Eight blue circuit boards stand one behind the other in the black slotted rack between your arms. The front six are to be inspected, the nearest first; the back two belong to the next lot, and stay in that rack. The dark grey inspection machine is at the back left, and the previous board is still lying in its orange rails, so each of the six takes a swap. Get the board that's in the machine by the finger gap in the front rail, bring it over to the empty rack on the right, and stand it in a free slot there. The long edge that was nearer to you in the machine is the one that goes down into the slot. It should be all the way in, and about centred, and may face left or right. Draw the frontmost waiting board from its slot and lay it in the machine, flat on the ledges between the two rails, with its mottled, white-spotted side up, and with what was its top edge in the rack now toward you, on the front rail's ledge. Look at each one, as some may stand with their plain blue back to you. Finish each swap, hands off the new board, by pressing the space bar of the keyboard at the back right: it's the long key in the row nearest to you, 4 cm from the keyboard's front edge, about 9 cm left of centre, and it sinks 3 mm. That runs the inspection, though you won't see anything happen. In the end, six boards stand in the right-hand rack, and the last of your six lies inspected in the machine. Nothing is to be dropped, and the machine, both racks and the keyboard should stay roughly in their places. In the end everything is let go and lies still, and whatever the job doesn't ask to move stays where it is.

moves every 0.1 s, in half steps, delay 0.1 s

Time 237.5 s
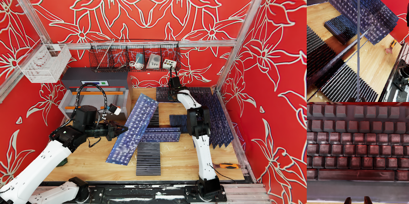C550 R532705436503581558600497499015 L465653340582546535556451434002

L468440539500462450498
L465440539502462452498
L461438540502460452498
L460438542503460453498
L454442545505458455498
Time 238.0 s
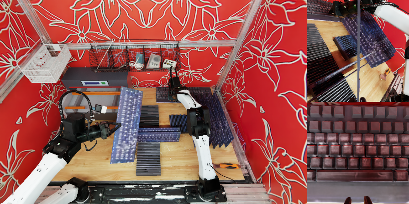C550 R532705436504581558600497497015 L456650344579530553557433453002

L447444546505456455498
L443446548505454455498
L440444548508452455498
L439444546509452456498
L434446548512450456498
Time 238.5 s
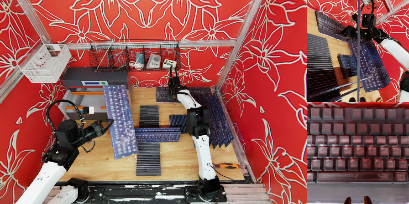C550 R532705437504581559600497497015 L445650350566517573550417474002

L430448549512448456498
L426450554513448457498
L423450554516446457498
L421452557518446459498
L422458558518444459498
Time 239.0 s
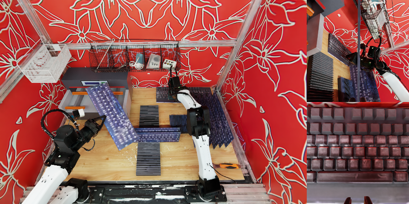C550 R532705436504581559600497497015 L434652358544509589538408490002

L419466561519444460498
L418470560520442461498
L418472560522442463498
L418474557523440461498
L418476557525440463498
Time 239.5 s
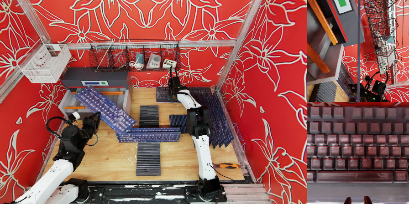C550 R532705436504581558600497497015 L423659368518508598525403503002

L419480555526440464498
L425480558526444467498
L430480561526448470498
L446464548528458474498
L452446559531464477498
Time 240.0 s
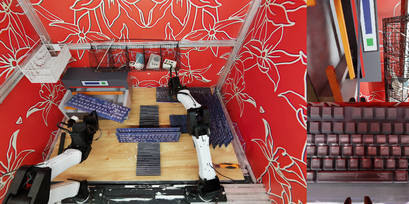C550 R532705436504581558600497497015 L411672378489513599511402514002

L455432573534468480498
L455440590532470481498
L462448566528476485498
L460452559528480488498
L463450556529482490498
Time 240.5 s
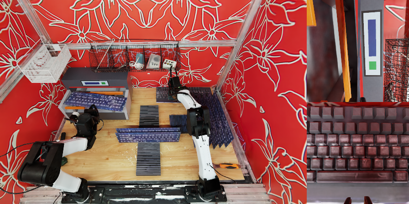C550 R532705436504581558600497497015 L405672390478510597504401511002

L463450564529484490498
L467454557528484491498
L475452537527488492498
L482462524523490494498
L486470517521492495498
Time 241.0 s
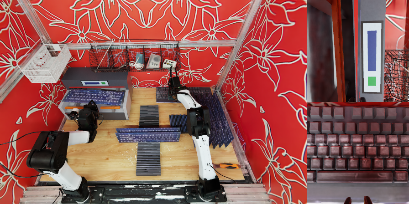C550 R532705436504581558600497497015 L401672398473507596502400508002

L488476516520492494498
L488480516518492495498
L488476516518492495498
L486476514521492495498
L488476513518492495498
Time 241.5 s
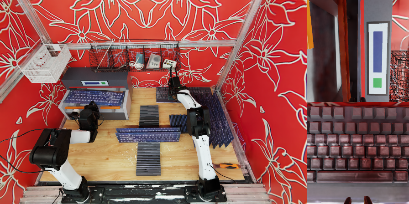C550 R532705436504581558600497497015 L401676399473508596502400509002

L488474513518492495498
L489470512518492495498
L489468512521492495498
L489468512521492495498
L489466512518492495498
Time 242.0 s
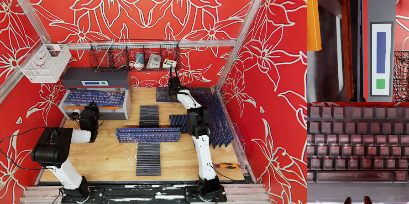C550 R532705436504581558600497497015 L401677400473508596502400509002

L489464509518492495498
L489464509518492495498
L490464510518492495498
L493470507514496497498
L497478503510498498498
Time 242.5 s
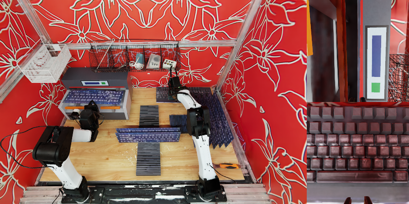C550 R532705436504581558600497497015 L400674401470503595500400503002

L500488500506500500498
L500496500
hold
hold
L500504500
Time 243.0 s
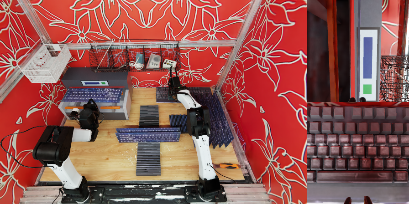C550 R532705436504581558600497497015 L399672401469500595499400500002

L500504500
L501504501
L503504500
L503504500
L503504500
L501504501
L500504500
L500504500
L500504500
hold
L500504500
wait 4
R500510506499500499485 L499518499496498499498
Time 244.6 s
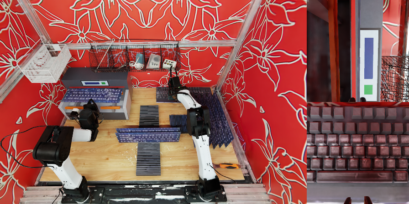C550 R532705436504581558600497497010 L399673401469501595499400501002

R499518513499502499485 L499534496489496497498
R496526518500502497495 L501542496489496497498
R498534517 L503544494489496497498
R499526510 L503532494491498497498
R497518511 L501530493494498497498
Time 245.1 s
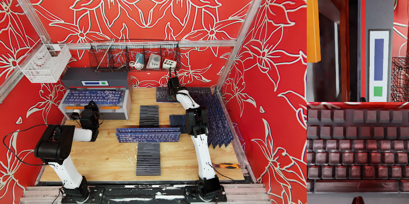C550 R532710440504581559600497497000 L399678401468506595500400507002

R497510511 L501528493
R497508514501502499500 L504532493497498497498
R499512507 L503524491
R501512499 L503516494
R501510496 L503516497
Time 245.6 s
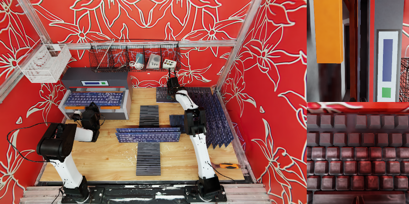C550 R531711443504580560600497497000 L399681402468507594499400507002

R501504496 L503522497503498497498
R501504496 L503526497507498498498
R501504496 L503528494507500498498
R501504496 L504526493
R500504497 L503522491
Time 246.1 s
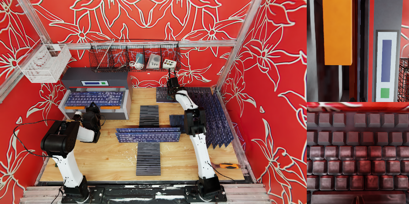C550 R531711443504580559600497497000 L399682402468501595498400501002

R499504496 L504520490
R497504497 L504520490
R497504497 L504520490
R499504499 L504520490
L503518491
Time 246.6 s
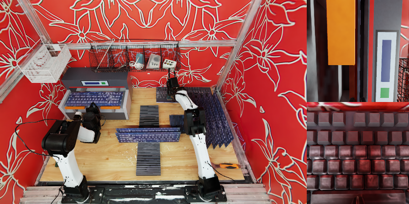C550 R531711442505580559600496496000 L399682402468501595498400500002

L503518494
L503516497
L503512500
L503510500
L501510501
L501510501
L501510501
L501510501
L501510501
L501510501
L501508501
L500508500
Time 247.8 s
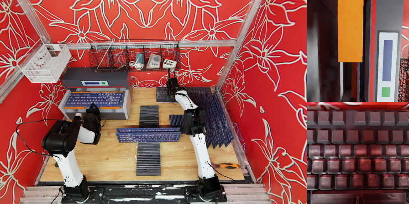C550 R531711442505581559600496496000 L399683401467501594498400501002

L500508500
L500508500
L500508500
L500508500
L500508500
L500508500
L500504500497500500535
L500500500497500500535
L501484487506500500523
L499456475518500498500
L499454455520500500500
L499452441520502500500
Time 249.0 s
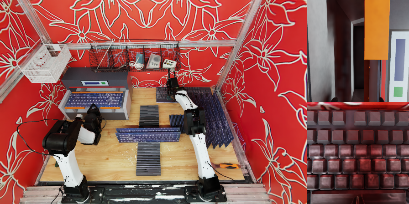C550 R531711442505581559600496496000 L399688397468507594500400507037

L499452432521502498500
L499454432521502498500
R501508499 L497456434520502497500
R503514497 L497436442528502497500
R501516499 L498416465534502496500
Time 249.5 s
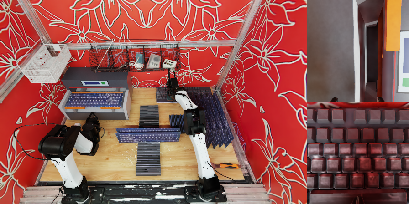C550 R531715441506582557600496496000 L399694384468514594501401515037

R499504504 L498412484537502496500
R497494509510498501500 L499414499537500496500
R497500509510500501500 L499418501535500495500
R499504507507500501500 L497422500532500495500
R499508507 L497424500532500495500
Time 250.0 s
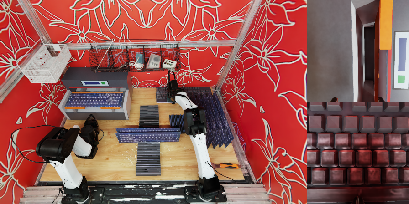C550 R532715440505582558600496496000 L399692383469512594501401513037

R499512507 L499430499530500495500
R499516504 L500444500525500497500
R499498507 L501462499517500497500
R499480507 L500476500511500497500
R499460499 L499486499507500498500
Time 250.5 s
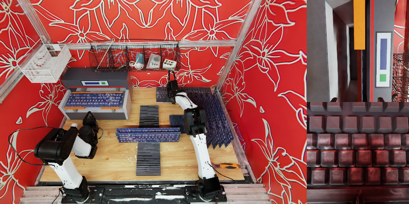C550 R532715440505581558600496496000 L399684383469501595500400501037

R498442493 L499494499
R497442494
R498434482 L501504501
R497428475 L501506501
R497422472507500501500 L501506501
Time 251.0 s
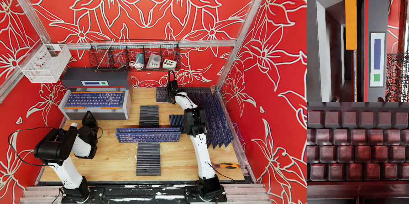C550 R532715436506584555600495496000 L399682383469499595499400498037

R493418482511500503500 L500506500
R490418490514500503500 L499506501
R489424495514500503500 L500506500
R489426497516500501500 L501506501
R489428497517500502500 L501506501
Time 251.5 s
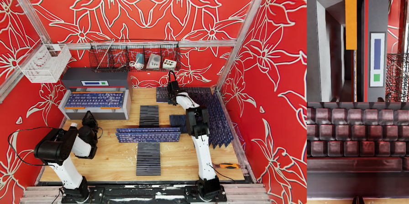C550 R532714431506585553600495497000 L399682383469499595499400498037

R491426497517500502500 L499506501
R490424504518500504500 L499506501
R490424513520500502500 L500506500
R490426516520500502500 L501506501
R490430516517500502500 L500504500
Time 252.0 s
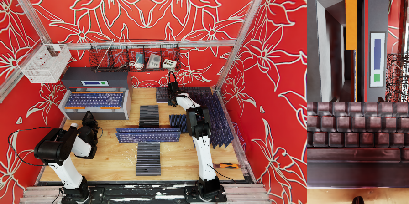C550 R532713429506585553600495497000 L399683383469499595499400499037

R492432514517500502500
R492432514517500502500
R492436514516500504500
R493456510511500503500
R497484506
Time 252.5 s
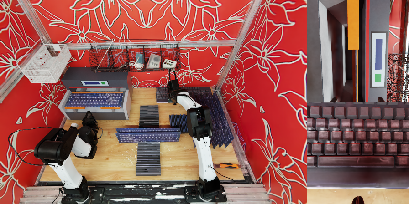C550 R531703431505580559600496497000 L399683383469499595499400499037

R501506501
R501512499
R501512499
R501512499
R501510499
R501510499
R501510499
R501510499
R501510499
R501510499
R501510499
R501510499
R501510499
R501510499
R501510499
R501508499
R500504500
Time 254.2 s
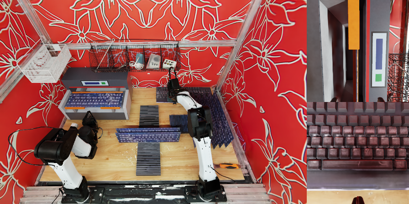C550 R531703431505580560600496497000 L399683383469500595499400499037

hold
hold
hold
hold
hold
R496490493500502500540 L500496489500500500540
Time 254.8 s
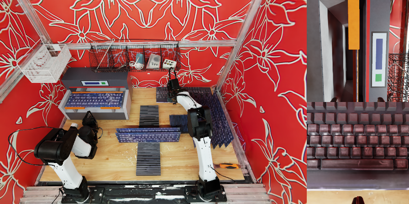C550 R531704431505581559600496497007 L399683383469500595499400500047

R491484483500502500540 L500494480499500499540
R484476473501502499540 L499488472500500500535
R478468468501502499526 L501484473501500499516
R475456468503500500519 L501488476501500499508
R480436478509500503506 L501492482
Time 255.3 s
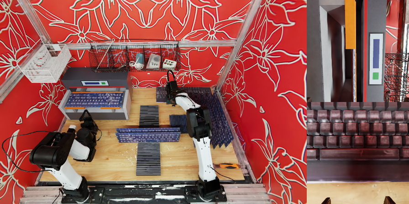C550 R529708427506583555600495497064 L399681378469500595499400499091

R487432482511502503500 L501496490
R491438483510502501500 L501498496
R488448483508500500500
R486452483508500500500
R485452480507498501500
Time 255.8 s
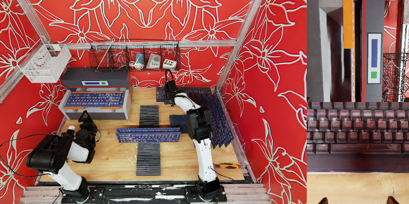C550 R526704424506582556600496497064 L399681377469500595499400500091

R488450483507500501500
R493448490510500501500
R496452493508500500500
R497456494507500501500
R496458496507500501500
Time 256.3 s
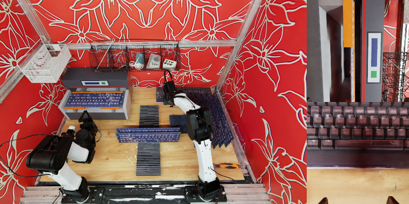C550 R526703423505582557600496497064 L399681377469500595499400499091

R496458496507500501500
R496462496507500501500
R497474497
R500492497
R501508499
